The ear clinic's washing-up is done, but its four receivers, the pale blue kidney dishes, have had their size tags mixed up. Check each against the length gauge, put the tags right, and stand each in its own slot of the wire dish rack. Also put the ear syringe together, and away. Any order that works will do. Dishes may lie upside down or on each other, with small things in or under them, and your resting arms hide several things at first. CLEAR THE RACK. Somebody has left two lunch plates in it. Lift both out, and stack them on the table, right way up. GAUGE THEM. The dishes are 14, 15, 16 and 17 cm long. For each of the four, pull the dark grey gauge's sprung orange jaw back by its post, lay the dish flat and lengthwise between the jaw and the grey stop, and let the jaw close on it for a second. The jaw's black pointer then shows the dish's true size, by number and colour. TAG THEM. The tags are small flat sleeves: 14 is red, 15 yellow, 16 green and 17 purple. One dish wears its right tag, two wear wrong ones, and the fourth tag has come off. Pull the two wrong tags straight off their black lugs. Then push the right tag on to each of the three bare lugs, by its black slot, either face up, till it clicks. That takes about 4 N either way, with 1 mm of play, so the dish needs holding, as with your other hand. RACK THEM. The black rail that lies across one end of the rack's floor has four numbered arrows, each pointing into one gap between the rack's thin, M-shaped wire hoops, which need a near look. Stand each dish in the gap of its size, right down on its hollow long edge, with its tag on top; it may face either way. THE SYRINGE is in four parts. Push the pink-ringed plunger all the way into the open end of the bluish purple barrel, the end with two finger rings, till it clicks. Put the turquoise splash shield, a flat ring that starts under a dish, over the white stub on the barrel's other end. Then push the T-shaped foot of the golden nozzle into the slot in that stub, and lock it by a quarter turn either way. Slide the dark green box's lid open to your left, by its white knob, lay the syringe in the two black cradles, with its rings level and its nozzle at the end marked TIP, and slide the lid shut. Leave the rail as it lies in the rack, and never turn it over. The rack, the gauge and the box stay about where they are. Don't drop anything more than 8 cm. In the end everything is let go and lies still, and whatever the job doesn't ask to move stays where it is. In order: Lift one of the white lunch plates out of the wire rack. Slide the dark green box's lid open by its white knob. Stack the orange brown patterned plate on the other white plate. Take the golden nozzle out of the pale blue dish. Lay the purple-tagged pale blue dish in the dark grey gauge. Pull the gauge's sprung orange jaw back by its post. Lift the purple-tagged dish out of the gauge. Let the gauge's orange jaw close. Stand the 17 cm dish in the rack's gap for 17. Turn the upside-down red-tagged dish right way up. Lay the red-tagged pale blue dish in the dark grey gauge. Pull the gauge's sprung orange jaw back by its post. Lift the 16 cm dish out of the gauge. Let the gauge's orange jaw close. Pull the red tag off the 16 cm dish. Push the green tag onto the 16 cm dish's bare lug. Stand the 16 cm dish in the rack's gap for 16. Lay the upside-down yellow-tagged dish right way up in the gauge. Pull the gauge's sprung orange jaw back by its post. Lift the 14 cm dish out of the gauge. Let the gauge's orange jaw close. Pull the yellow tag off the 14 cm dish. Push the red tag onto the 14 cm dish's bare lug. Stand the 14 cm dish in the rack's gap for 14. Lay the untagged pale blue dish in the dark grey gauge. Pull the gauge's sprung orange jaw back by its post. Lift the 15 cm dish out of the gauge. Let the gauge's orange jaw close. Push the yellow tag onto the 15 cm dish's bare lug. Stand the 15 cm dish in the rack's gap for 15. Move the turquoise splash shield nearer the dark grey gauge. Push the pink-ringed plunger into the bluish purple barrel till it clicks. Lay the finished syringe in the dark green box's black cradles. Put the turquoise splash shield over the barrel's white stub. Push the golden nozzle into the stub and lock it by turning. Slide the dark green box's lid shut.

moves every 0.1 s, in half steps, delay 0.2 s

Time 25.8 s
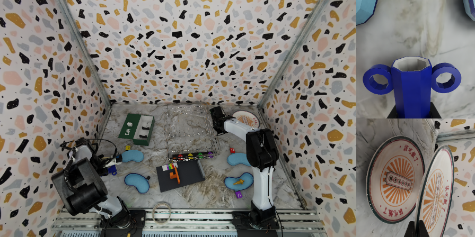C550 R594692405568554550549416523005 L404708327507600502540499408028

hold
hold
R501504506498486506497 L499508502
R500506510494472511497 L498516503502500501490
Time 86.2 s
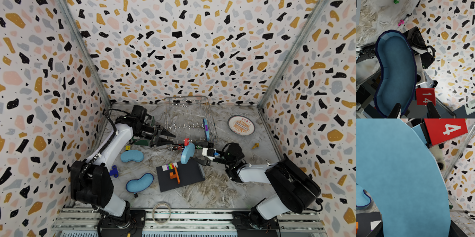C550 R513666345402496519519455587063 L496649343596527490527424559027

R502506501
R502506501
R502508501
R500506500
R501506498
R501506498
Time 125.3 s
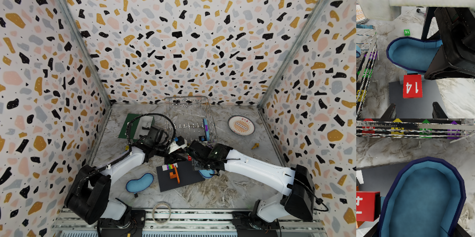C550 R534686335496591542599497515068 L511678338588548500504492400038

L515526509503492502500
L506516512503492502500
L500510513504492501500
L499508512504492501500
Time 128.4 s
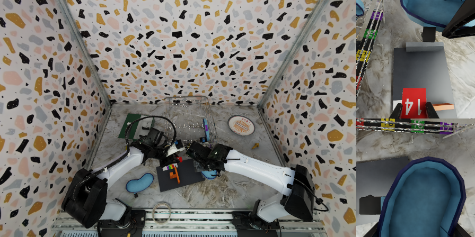C550 R537687334501591541598492516068 L500686337572570507519491402024

R484500501499498507490 L495472504
R490500497 L498474503
R495502496 L499486502
R497502498
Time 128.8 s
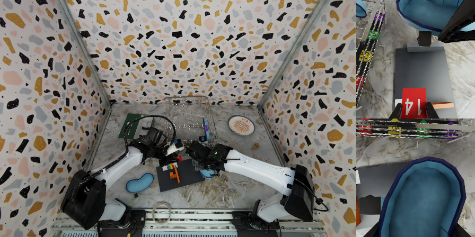C550 R534687335497590542599496516068 L500684338572569508519492402024

hold
hold
hold
hold
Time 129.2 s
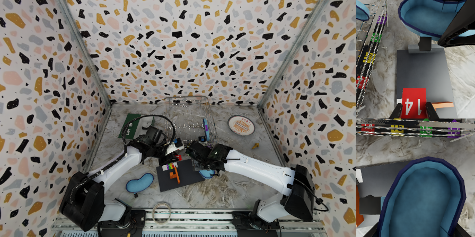C550 R534687335496591541599497516068 L499683338572569509519493402024

hold
R516500502501506498490 L489504501500486503490
R531500506501512498490 L478506503502472507490
R569502513501526498490 L447514512506436512490
R606502519501540498490 L421522520511404516490
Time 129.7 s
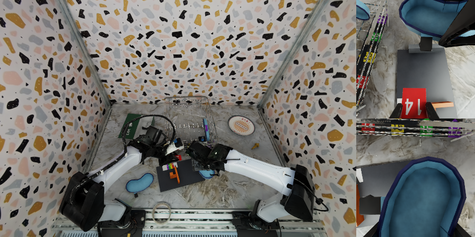C550 R534687335496591541599497516068 L499683338571570510521493402024

R634500520501550498490 L405530550517380508490
R638498518502550497490 L402530581524368498490
R636500517501550496490 L399534607531366486490
R636504517501548493490 L403530615539368479490
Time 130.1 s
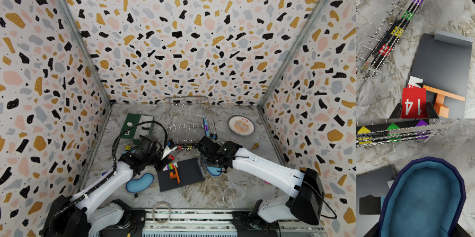C550 R548687338502591541600499497068 L488685338555573540558501418024

R636504517501546493490 L409522624548376471490
R635504516501546493490 L414518633554382466490
R636504514501544493490 L424516636558396461490
R633504515499542492490 L434510636563408458490
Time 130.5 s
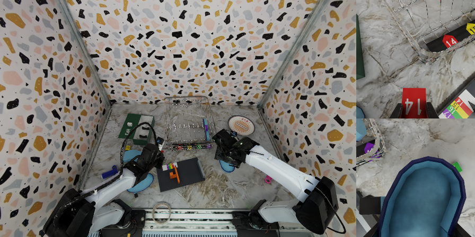C550 R567686341512591539595500470068 L475697352523566571593506464024

R631506513498542493490 L453512603553436468490
R627504515498540493490 L472516569541460476490
R625504516498540493490 L488520531523484490490
R622504519499540494490 L494538505506496499490
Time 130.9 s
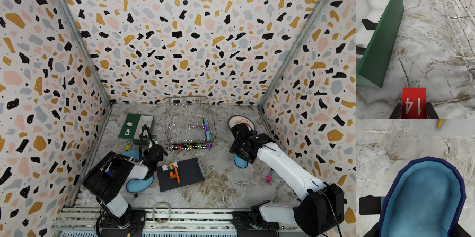C550 R588686344523591535584500446068 L467710368498555583600501502024

R620502525499540494490 L492528497
R621494530501542496490 L494514495
R619490532502542494490 L494502498
R619492529501542496490 L494498498
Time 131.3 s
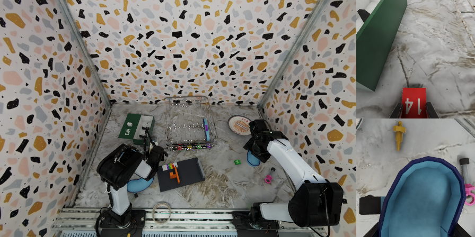C550 R608688345531592525567498426068 L467716370496554584600500504024

R595494521501534496490 L492500497
R573494514499526494490 L492502497
R541494506499514494490 L494504495502496501516
R520494503499506494490 L492504494500496503516
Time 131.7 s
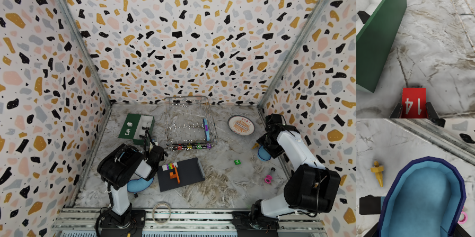C550 R625688349535592518550498413068 L467716370497552585600499504024

R511496499499504494490 L494502498500498503512
R510496497 L495500496
R510496497499504494490 L497502498
R510496497499504494490
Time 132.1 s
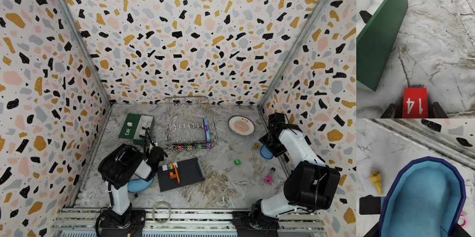C550 R627687350536592517547498412068 L467716370496552585600499505039

R508496499 L497490490499498502500
R506496499 L498480480496498502500
R504498501 L509460443489510504500
L519440411485520506500
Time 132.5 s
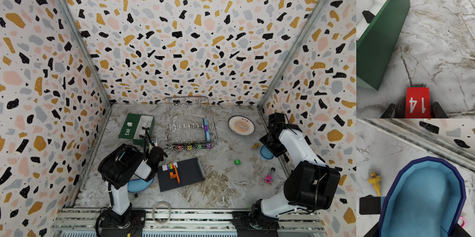C550 R628687350538591517546497411068 L466716369495552585600500506039

L548446373479542507500
L567468349475560509500
L602494356474574510500
L629504373477582510500
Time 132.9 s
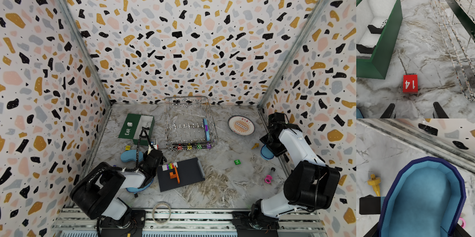C550 R628687350539591516546496411068 L470702357505550586600500494039

L663502411488584506500
L683488440497582498500
L701468463506580489500
L716446476513580480500
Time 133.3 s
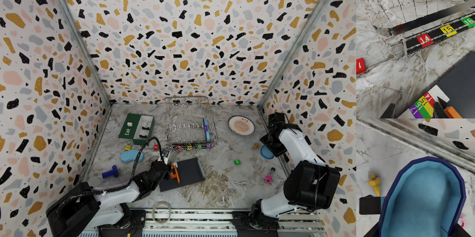C550 R628687350539591516546496411068 L487701340532556576592501460039

L718448480513580477500
L714458482512580479500
L705474487509576482500
L700482491508574483500
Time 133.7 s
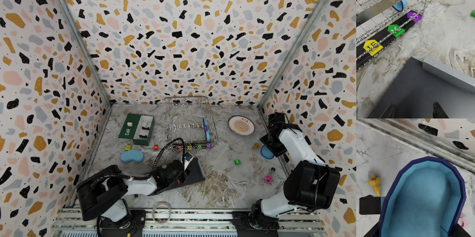C550 R628687350539591516546496411068 L518702336560557556568501426039

L695492500505568486500
L690498506505566486500
L674506511503558490500
L655516509502554494500
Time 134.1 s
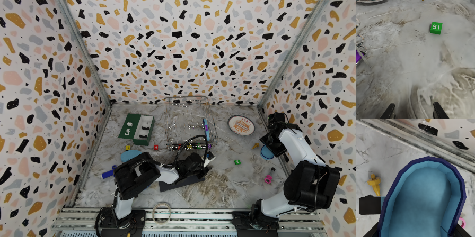C550 R628687350539591516546496411068 L547706340576553537543501410039

L613512507500538497500
L582502508498524496500
L545494494497516498500
L528488486497512498500
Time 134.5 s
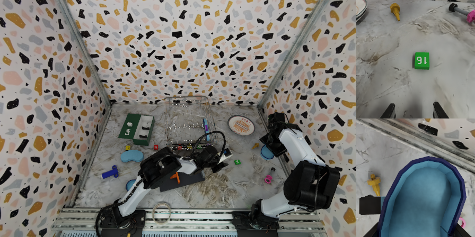C550 R628687350539591516546496411068 L569710347584550523525503403039

L518488481496512499500
L516488482496512499500
L515486484497510498500
L518484484497510498500
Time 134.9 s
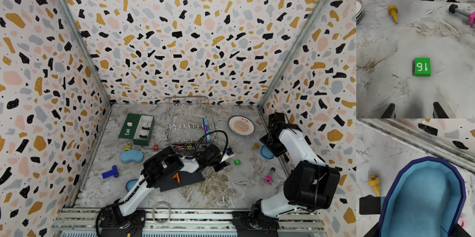C550 R628687350539591516546496411068 L572710347584550522524503403039

L515486487497508498500
L510492490498506499500
L505498491
L501502493
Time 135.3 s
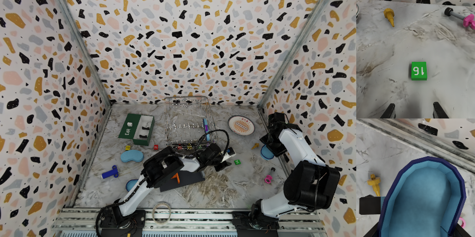C550 R628687350539591516546496411068 L573709347585549519521501402039

hold
hold
hold
hold
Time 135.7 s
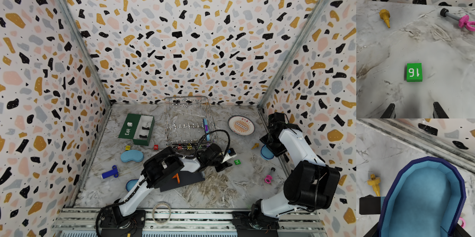C550 R628687350539591516546496411068 L574709345585549517519501402039

L512504504
L525508507
L550518514499500502500
L568528517
L559538515
L540544511496496505500
L519544508496496505500
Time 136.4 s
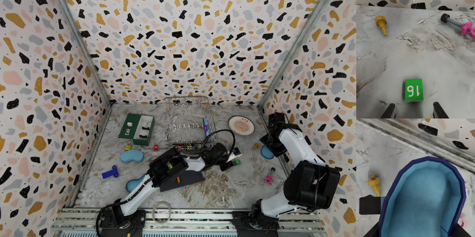C550 R628687350539591516546496411068 L583710347586548516517502401039

L516534512499494502500
L510520513
L506506512500494497500
L503498510
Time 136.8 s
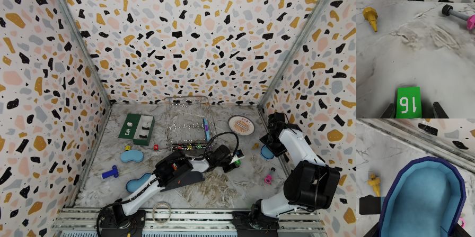C550 R628687350539591516546496411068 L587717347585550514516501401039

L503498510
L503500510
L503500510
L503498510
L502498507
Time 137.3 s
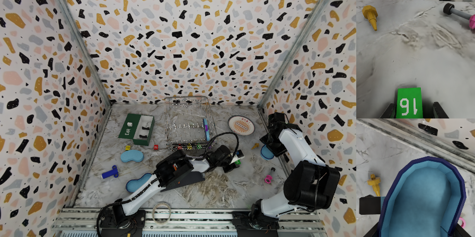C550 R628687350539591516546496411068 L587717348585550515517501401039

L501500506501498498475
L500500503500498500475
L502500501500500500487
L500500500500500500491
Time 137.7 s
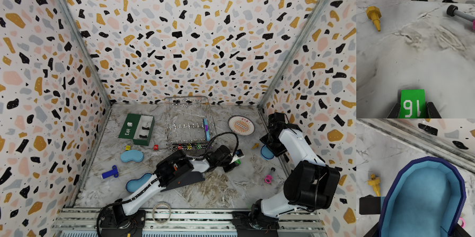C550 R628687350539591516546496411068 L588717348586549516519501402026

L500500500502500501491
L498500499502500501491
R486494489499490502490 L498486499
R473486479498480503490 L497474498500500503490
R441468446494454505490 L473444489498492503490
R408452416491432505490 L449418478495482504490
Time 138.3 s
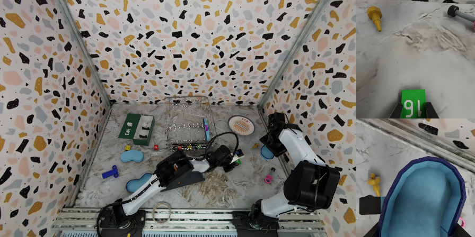C550 R628687350538591516547496412068 L588717349586549517519501402024

R372448391487408507490 L402406460490464503490
R357454381481394508490 L377394450491450495490
R349484398481384505490 L361398445493442489490
R344508417482380504490 L358406448495438486490
